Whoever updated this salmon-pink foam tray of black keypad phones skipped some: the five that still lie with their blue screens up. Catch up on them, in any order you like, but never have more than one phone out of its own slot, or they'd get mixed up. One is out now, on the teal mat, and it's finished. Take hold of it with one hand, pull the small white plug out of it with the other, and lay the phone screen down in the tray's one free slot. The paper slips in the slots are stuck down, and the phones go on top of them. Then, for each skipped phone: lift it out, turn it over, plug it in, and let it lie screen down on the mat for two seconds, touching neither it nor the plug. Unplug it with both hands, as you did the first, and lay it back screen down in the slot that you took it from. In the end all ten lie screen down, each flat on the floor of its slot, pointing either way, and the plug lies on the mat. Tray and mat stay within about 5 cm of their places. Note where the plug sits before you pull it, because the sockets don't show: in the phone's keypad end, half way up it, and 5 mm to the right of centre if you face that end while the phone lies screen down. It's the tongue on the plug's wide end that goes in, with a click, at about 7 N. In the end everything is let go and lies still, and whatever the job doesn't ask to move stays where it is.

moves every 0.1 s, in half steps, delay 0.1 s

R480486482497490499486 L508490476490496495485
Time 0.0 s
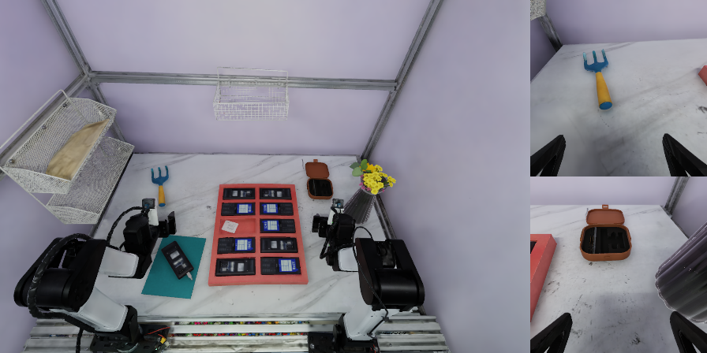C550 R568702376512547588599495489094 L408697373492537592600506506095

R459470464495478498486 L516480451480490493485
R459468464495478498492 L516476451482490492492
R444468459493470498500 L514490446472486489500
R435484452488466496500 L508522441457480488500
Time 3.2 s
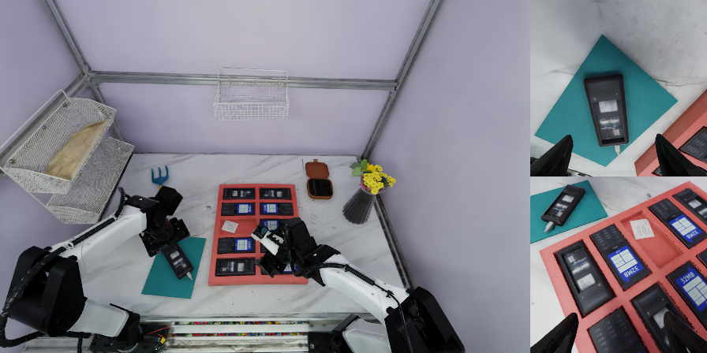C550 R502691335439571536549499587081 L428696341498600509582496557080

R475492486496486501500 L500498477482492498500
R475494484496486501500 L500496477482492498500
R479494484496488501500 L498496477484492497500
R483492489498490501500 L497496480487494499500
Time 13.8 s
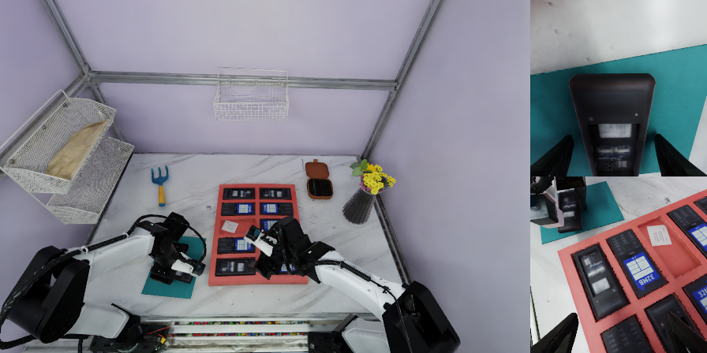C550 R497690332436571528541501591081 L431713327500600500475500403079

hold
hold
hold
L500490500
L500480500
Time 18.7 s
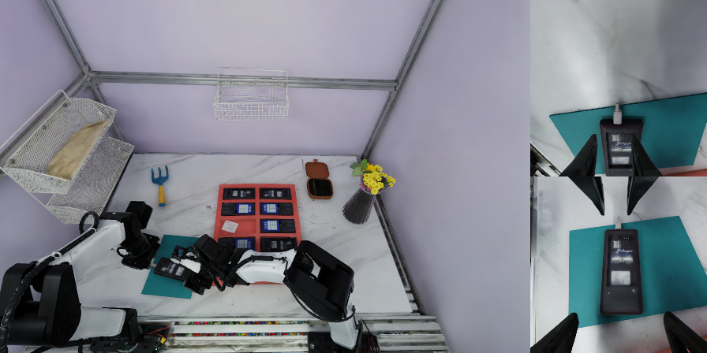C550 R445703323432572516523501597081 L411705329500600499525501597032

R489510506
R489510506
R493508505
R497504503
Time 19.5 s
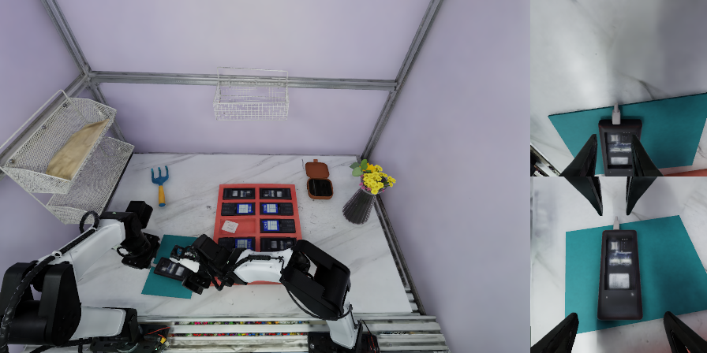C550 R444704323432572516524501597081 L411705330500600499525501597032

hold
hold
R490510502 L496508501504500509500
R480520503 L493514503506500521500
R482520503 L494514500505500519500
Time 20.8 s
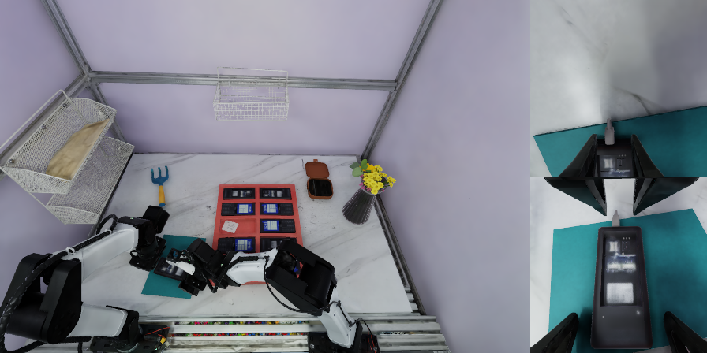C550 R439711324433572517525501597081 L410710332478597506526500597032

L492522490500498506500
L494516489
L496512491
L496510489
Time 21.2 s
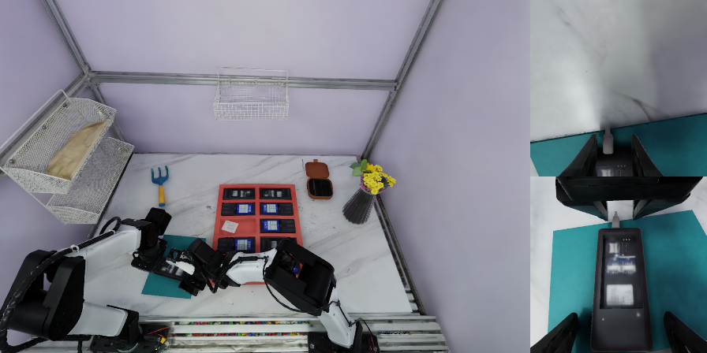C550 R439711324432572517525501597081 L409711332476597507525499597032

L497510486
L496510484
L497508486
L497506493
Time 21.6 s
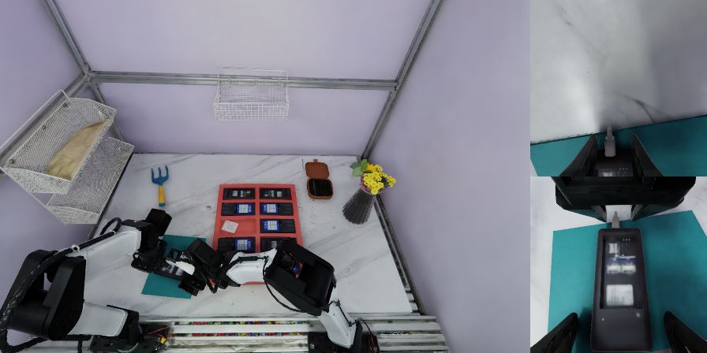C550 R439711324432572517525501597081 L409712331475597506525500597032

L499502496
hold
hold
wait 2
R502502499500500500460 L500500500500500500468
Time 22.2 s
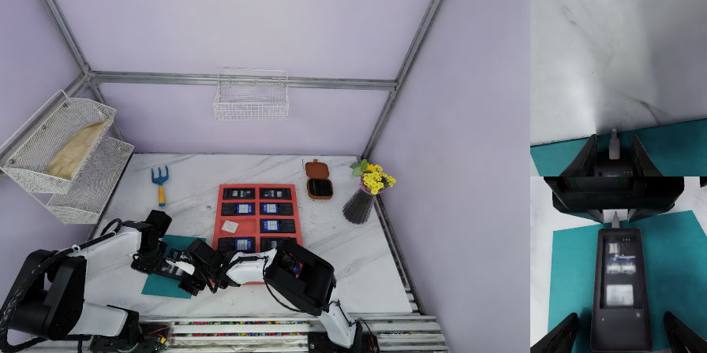C550 R439711324432572517525501597081 L408713331474597505525501597032

R502502499500500500460 L500500500500500500468
R500502500500500500478 L500500500500500500487
R502502499500500500487 L500500500500500500492
R500502500500500500487 L500500500500500500492
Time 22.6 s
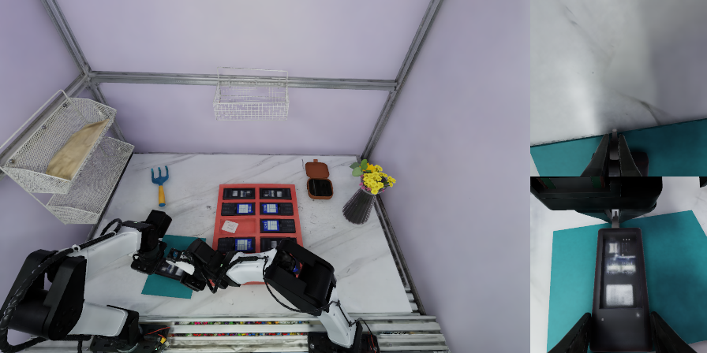C550 R439711324432572517525501597055 L408713331474596505524501597009

R502502499500500500487 L500500500500500500492
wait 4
L492500501500498504492
L481500501501498508492
R512514498498502494490 L462498501502496516492
R523526493495502487490 L443496502501494525492
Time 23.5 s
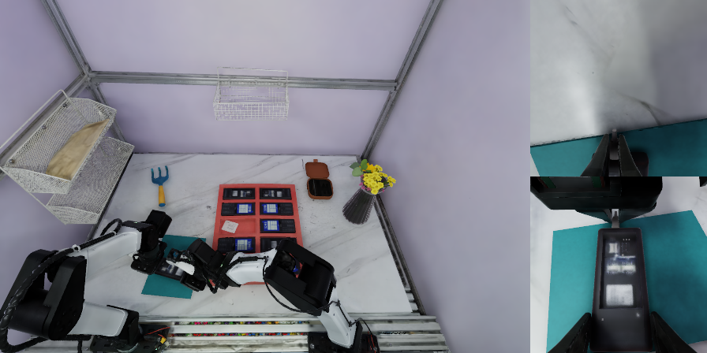C550 R439711324432571517525501597055 L408713331474596505524501597009

R535538491493502481490 L427492504503494535492
R544548488491502476490 L410490504504492544492
R544548488491502476490 L412490503503492542492
R544548488491502476490 L415490502503494542492
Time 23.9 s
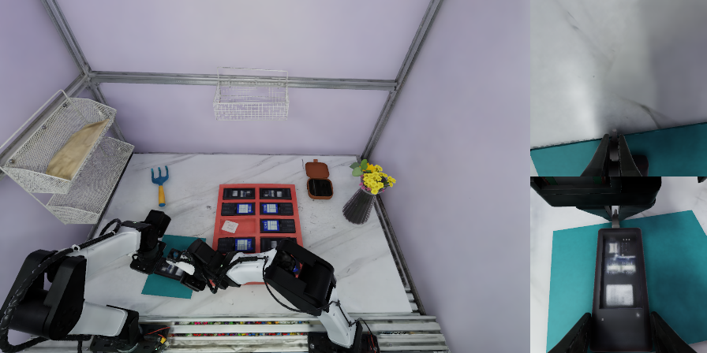C550 R439711324432571517525501597055 L405713331469595506522502597009

R534532489493502481490 L463486505500502513492
R529522491494502485490 L487482511500506496492
R522512492496500489490 L496480512499506485492
R522512492496500489490 L503480514501506487492
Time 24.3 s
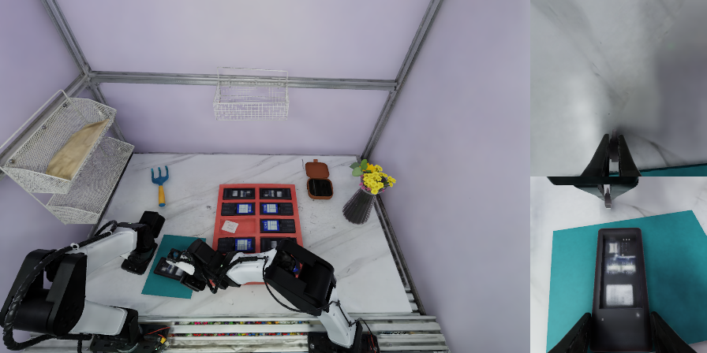C550 R439711324432571517525501597055 L397712330460591504520504598009

R517504494496500491490 L511478517503506484492
R515500494497500493490 L514480514502506482492
R511494496498500494490 L511480513502506482492
R507490497 L511480513502504482492
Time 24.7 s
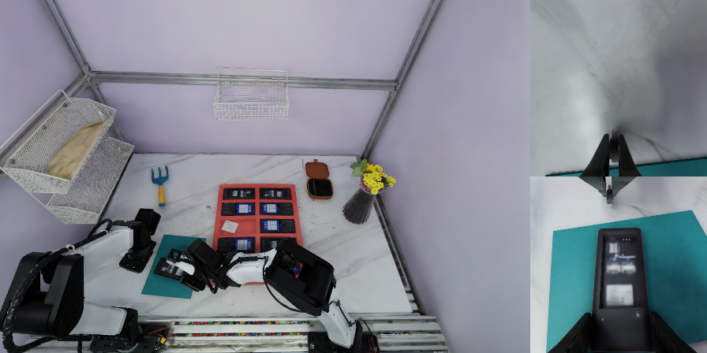C550 R439711324432571517525501597055 L397711331464593504522504598008

R506484498499500496490 L511480513502506482492
R502480499499500498490 L511478513502506482492
R500478500 L511480511503504484492
R500478500 L509480512502504489492
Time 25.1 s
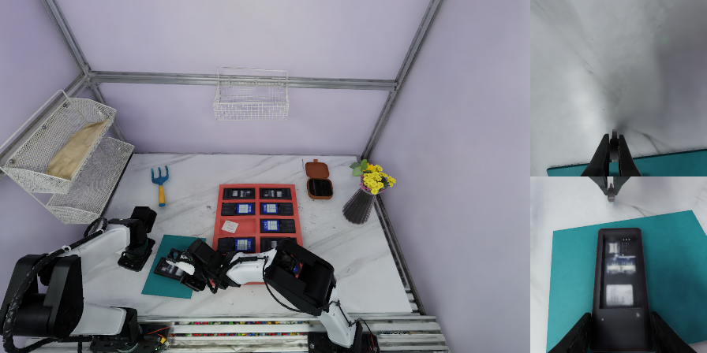C550 R439711324432571517525501597055 L398710332470595504523503597008

R500478500 L508484510503504490492
R500478500 L506484511503502492492
R500478500 L504486509504502494492
R502480499 L504486509504502494492
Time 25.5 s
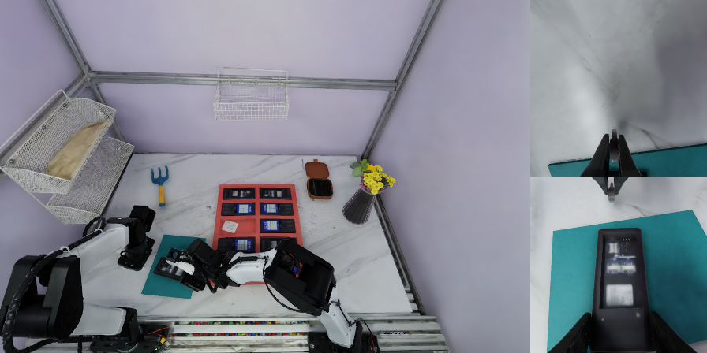C550 R439711324433572517525501597055 L399710332472596504524503597009

R502480499 L504486509504502494492
R498482501 L503490507
R494484502 L501496504
R491486504503500507490
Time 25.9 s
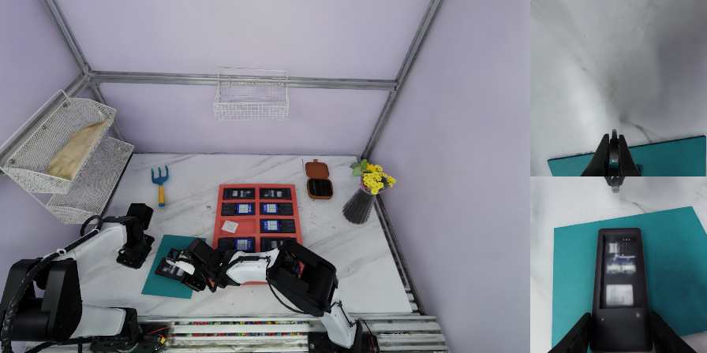C550 R440710324435574517526501597055 L399708333475597506525501597009

R491488504503500507490
R491488504503500507490
R493490503
R496494501
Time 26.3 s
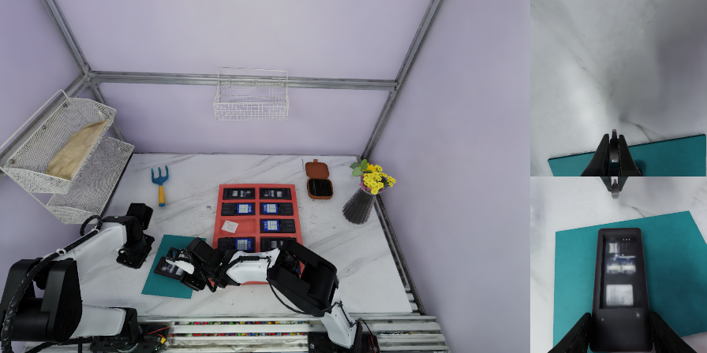C550 R440709324433573517526501597055 L399708333475597505525501597009

hold
hold
R504506499
R506508498
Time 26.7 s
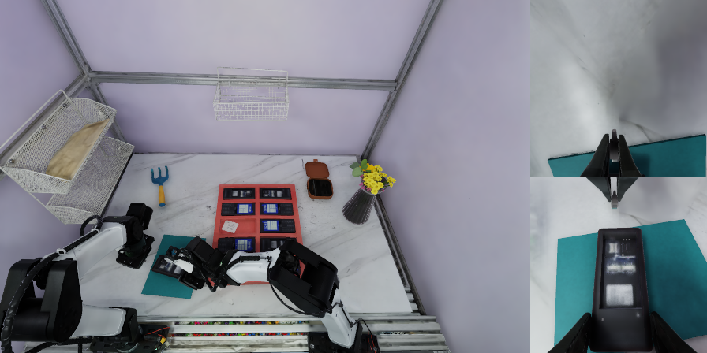C550 R438708325432571518526500597055 L399708333475597505525501597009

R505508496
R505508496
R504506499
R502504499
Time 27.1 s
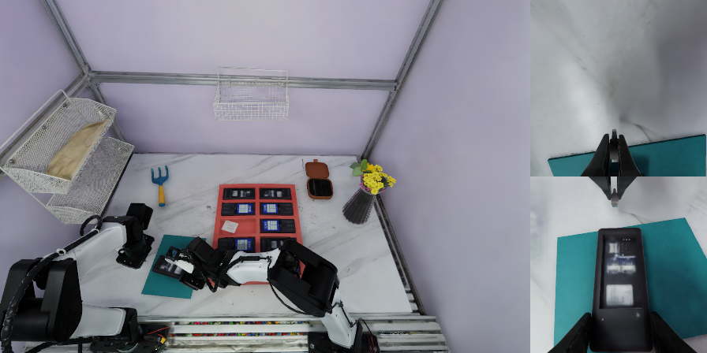C550 R439708324432571518526500597055 L399708333475597505525501597009

R502504499
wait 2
R502492499 L510502509
R502480499 L522504518
R502464499 L533508526
R500452500 L543510529
R500446504 L544512532
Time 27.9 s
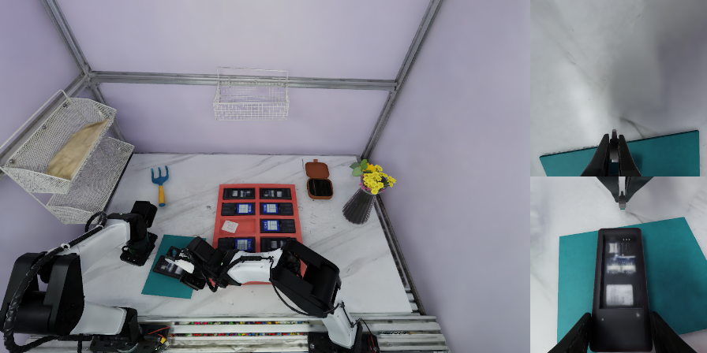C550 R440707324432572518526500597055 L402708336475597505526501597009

R501444508500498500490 L545510534
R517450523499496498490 L545512534
R538458537499492496490 L544512532
R555470554500490496490 L538512526
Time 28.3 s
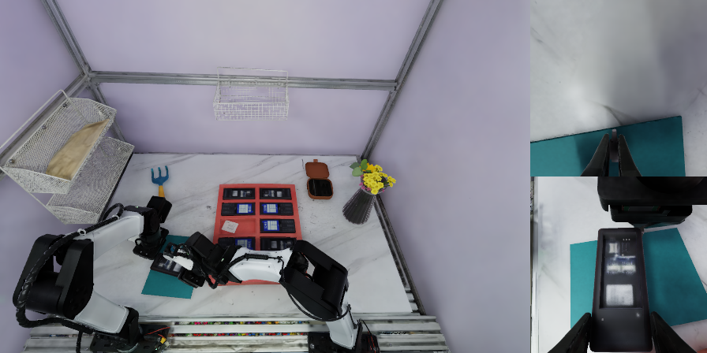C550 R441700324432572516525501597055 L409709341476597506526501596009

R563474566501488497490 L531512520
R561480560503484497490 L525512514
R563486553501482497490 L520514507
R565492548500480496490 L515514507
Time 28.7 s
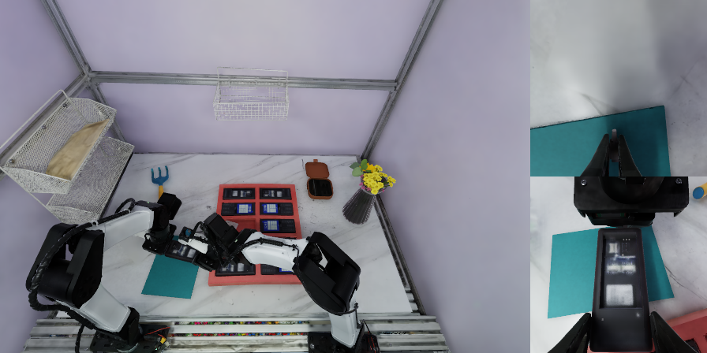C550 R451696335433573515523501597055 L414710345476597506525500597009

R569496547500478494490 L513514506
R549496528498482494490 L510512505
R547492529499482496490 L509512501
R550486537499480498490 L506514500
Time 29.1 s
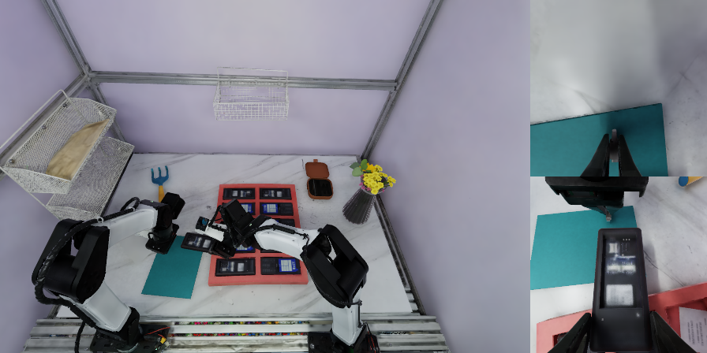C550 R461697343435575511518501598055 L415711346476597506525500597008

R558484546499480498490 L506514498
R547488540499484498490 L503514497
R548496535499484496490 L502512495
R553504531496480495490 L504512494
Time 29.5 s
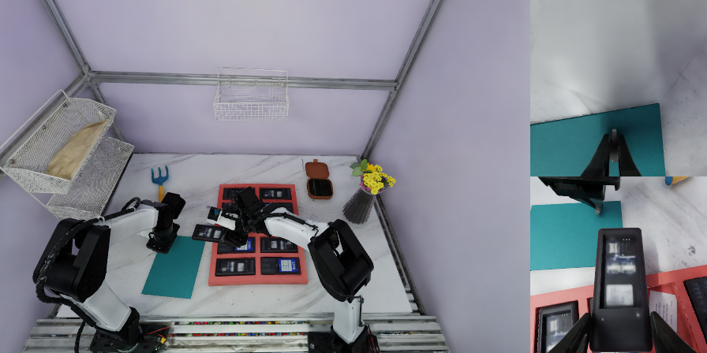C550 R470694351435575510514499599055 L416712347476597507524499597008

R562506539493478494490 L503512492
R551514532493484494490 L503512492
R554526531491484493490 L502510493497502503524
R559532525488482492490 L500508494497500503524
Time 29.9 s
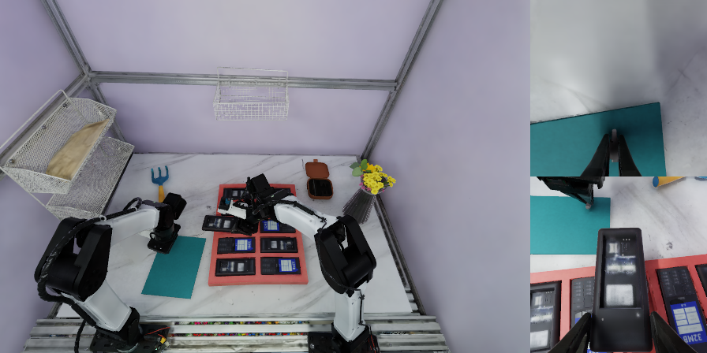C550 R478691359435575509508496600055 L416713347476597506525500597011

R556528528486480492490 L498504494499500503519
R560530533487484494490 L495504493
R554534524487484494490 L496502495
R536534504486486497490 L497500497
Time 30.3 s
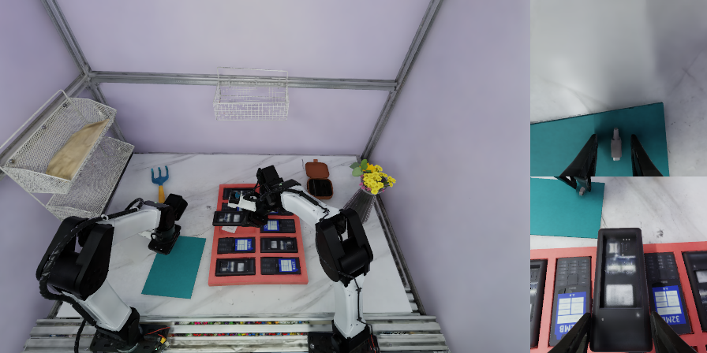C550 R486692367436577505503496600055 L416713346475597505525501597032

R521540492486488497490 L500486500497500493500
R510544488487490499490 L502474499496500482500
R505544490487492499490 L504464500493502475500
R505546492487494499490 L508454503495502470500
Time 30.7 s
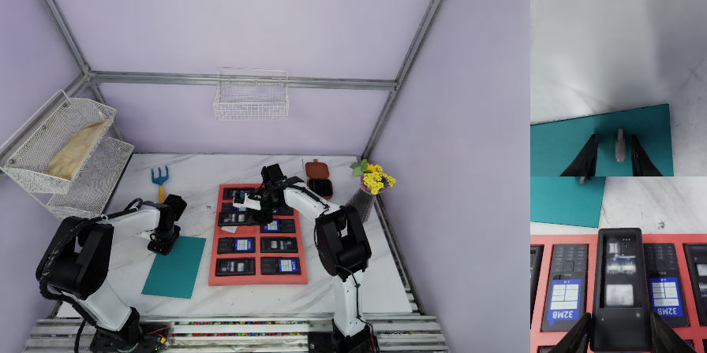C550 R489694368437578502499496600055 L416713346476597503524503597032

R505542492489496500490 L510452505498504471500
R505538492489498500490 L513458501497504475500
R505534492489498500490 L515464499495504476500
R507532489487498500490 L513466500496504478500
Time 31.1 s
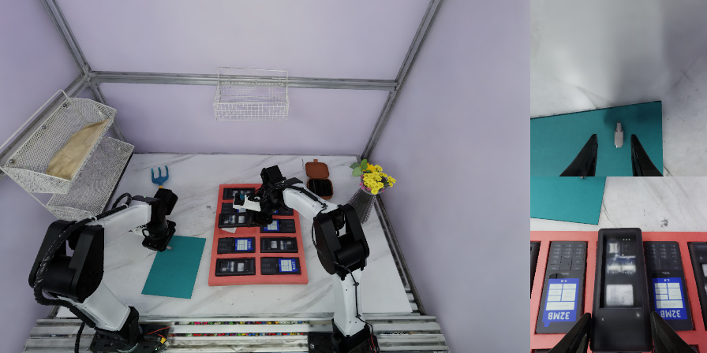C550 R489696368437578501498496600055 L416709346486599501523502597032

R507532489487498500490 L511464500498504477500
R507532489487498499490 L511462500498504477500
R508532488487498499490 L511464502501504480500
R508528488487498499490 L512468504503504484500
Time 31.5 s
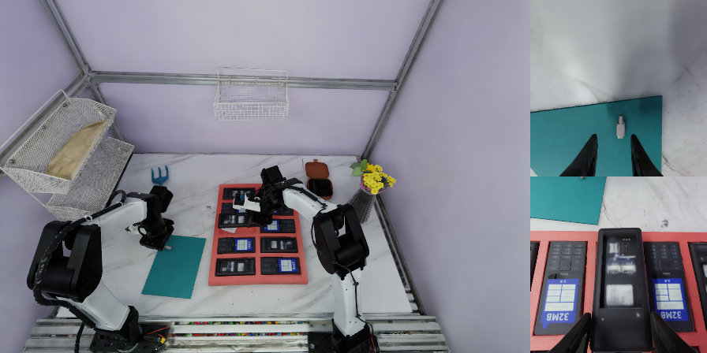C550 R488697368437578501497497600055 L416707346493600498523504597032

R507520491491500499490 L510474503504504488500
R504506494 L508476503503502490500
R500500496 L507476506505502490500
L507476506505502492500
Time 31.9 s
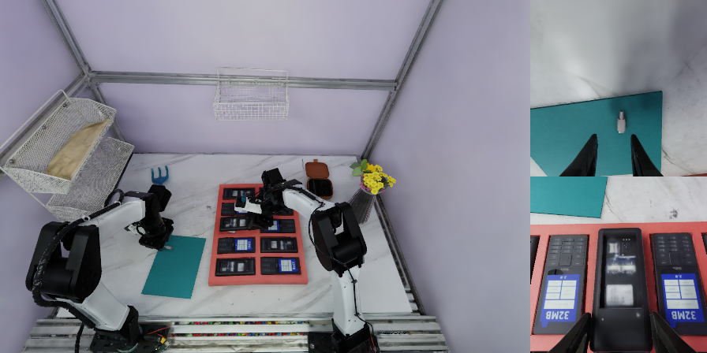C550 R489700367437578497497501600055 L416706345496600497524504597032

L505480507503502492500
L504488505
L503496501
hold
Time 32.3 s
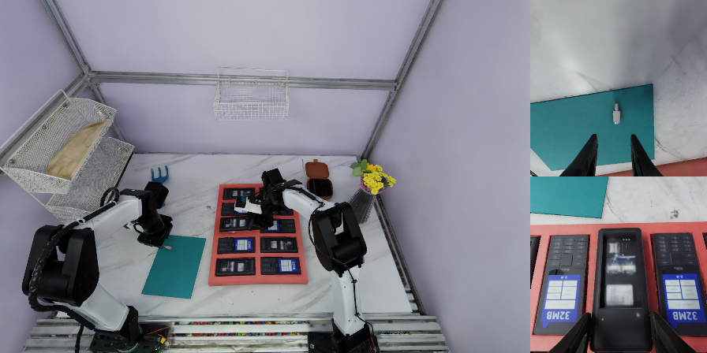C550 R489701367437578497497502600055 L417703346499600499525501597032

L499504498
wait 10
R498502501
R499508503501500497490
R497514503
R498518505
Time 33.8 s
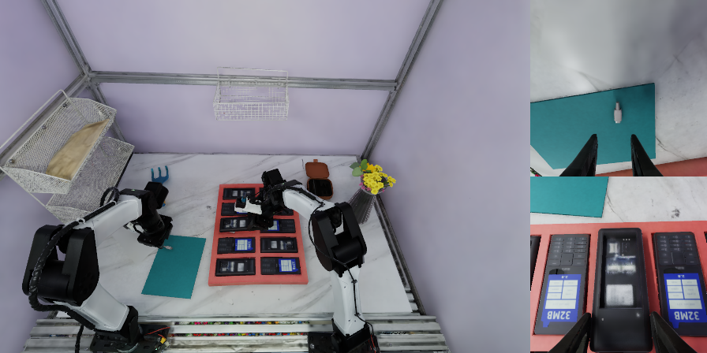C550 R490701366437578497497502600055 L417703346500600498525502597032

R500518506
R500518506
R500516506
R500516506
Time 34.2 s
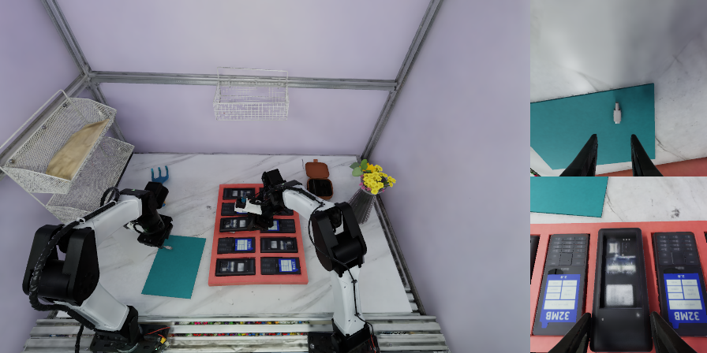C550 R489701367437578497497501600055 L417703346500600499525501597032

R501516504
R501516504
R501516504
R501514504
R501512502
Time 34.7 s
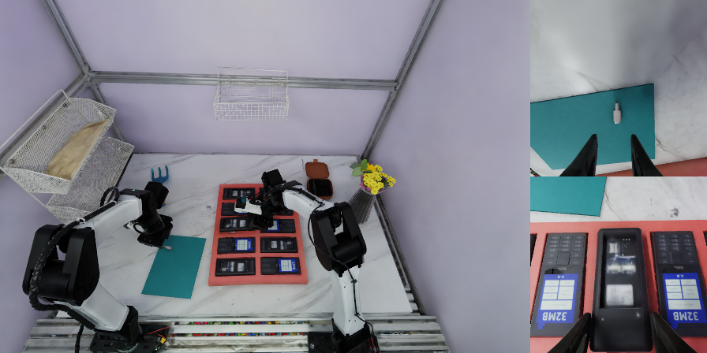C550 R490702367438578498497501600055 L417704346500600499525501597032

R500504500
R498498501
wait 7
R496502501501500497490
R492506501
R485506501
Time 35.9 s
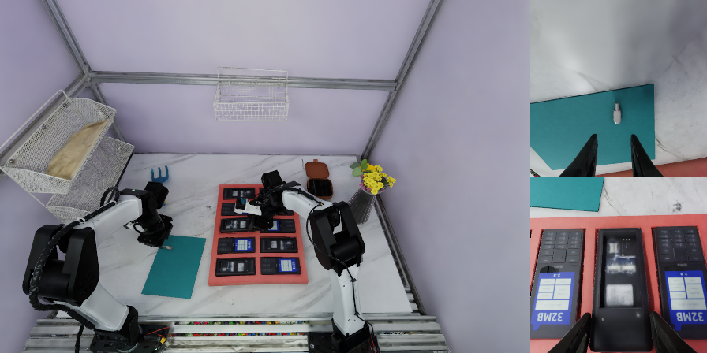C550 R490704367439579497497501600055 L417704346500600499525501597032

R482506503
R486508503500502504490
R489510506501502508490
R491512505500500513490
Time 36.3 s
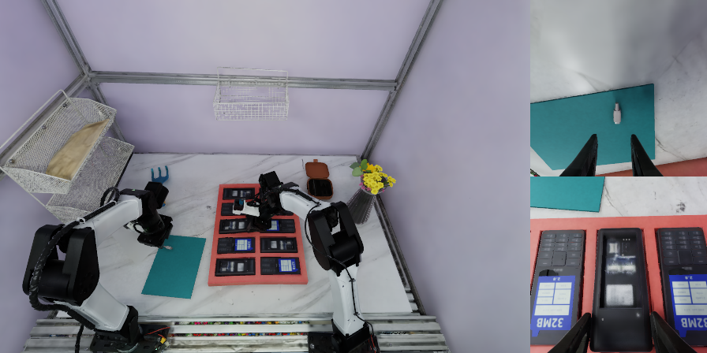C550 R488704367439580498497501600055 L417704346500600499525501597032

R493516505501500515490
R499514503499500515490
R501514502499498515490
R503508501499498513490
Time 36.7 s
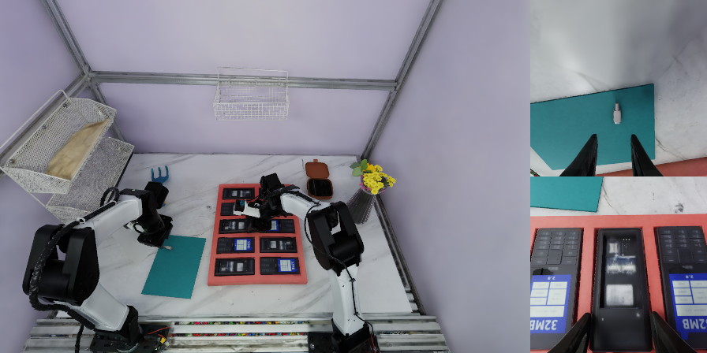C550 R488706367437577499498500600055 L417704346500600499525501597032

R502506499498498511490
R504504499497498508490
R502504499497498508490
R502504499498498507490
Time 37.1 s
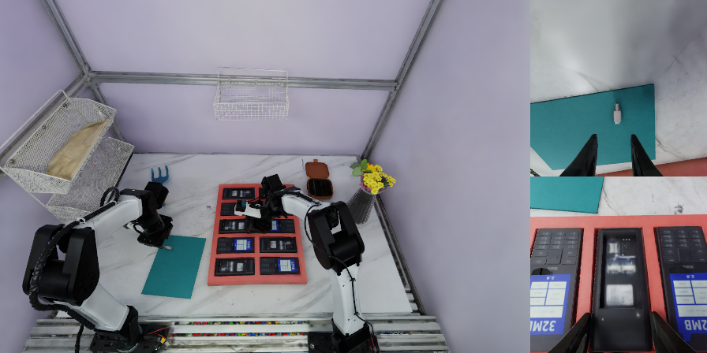C550 R488706367435576499498500600055 L417704346500600499525501597032

R502504499498498505490
R502504499498498505490
hold
hold
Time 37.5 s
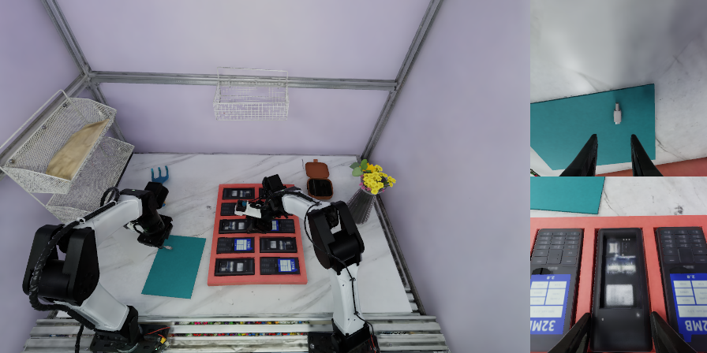C550 R488707367434575498497501600055 L417704346500600499525501597032

hold
hold
hold
hold
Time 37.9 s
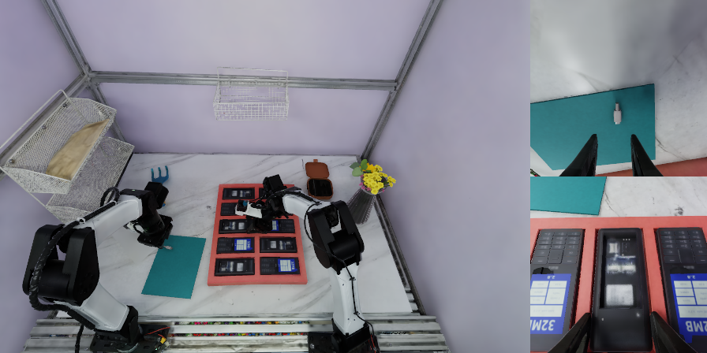C550 R488707367433574497497501600055 L417704346500600499525501597032

R502500499500500500514
R502500499500500500514
R502500499500500500511
hold
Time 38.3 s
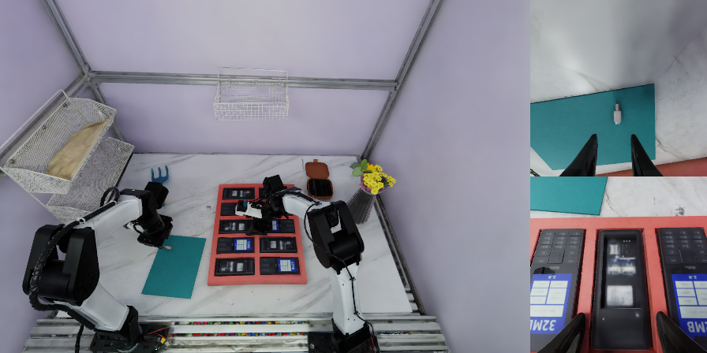C550 R488707367432574497496501600066 L417704346500600499525501597032

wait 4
R500490500
R500482500
R500472500
R501462502
R497452510502502499500
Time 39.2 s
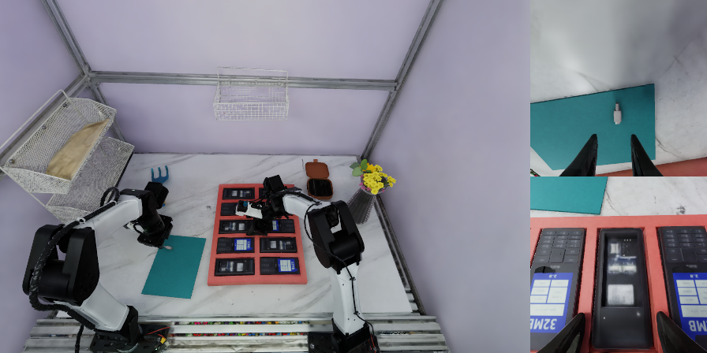C550 R489707366433574496496502600067 L417704346500600499525501597032

R494444517503502497500
R484444538504502494500
R479454551505502492500
R475476559501502487500
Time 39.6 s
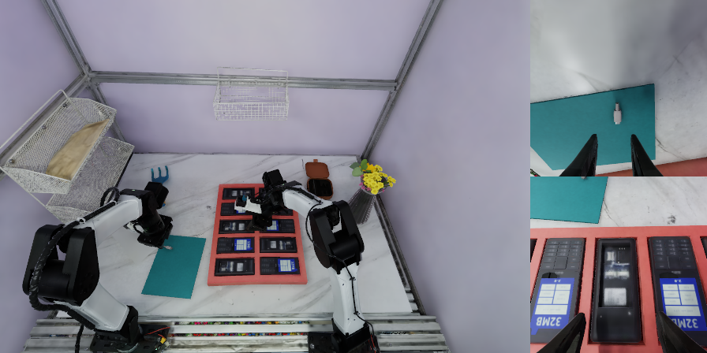C550 R487700370432574497497500600067 L417704346500600499525501597032

R480506550495504481500
R484520536492504479500
R488516519493502481500
R488508513494502485500
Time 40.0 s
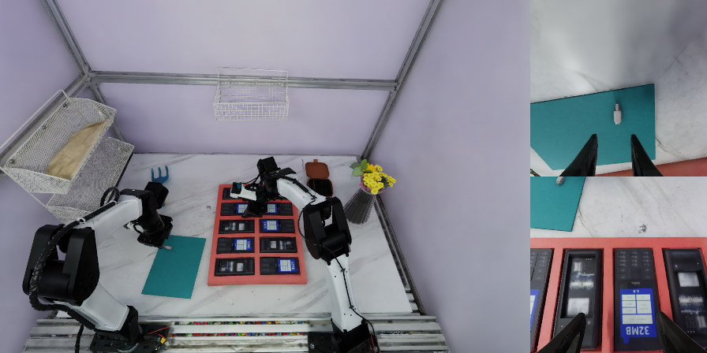C550 R484699381436577500498499600067 L417704346500600499525501597032

R486502514497502486500
R488502513498502488500
R487504511498502488500
R488506509496502489500
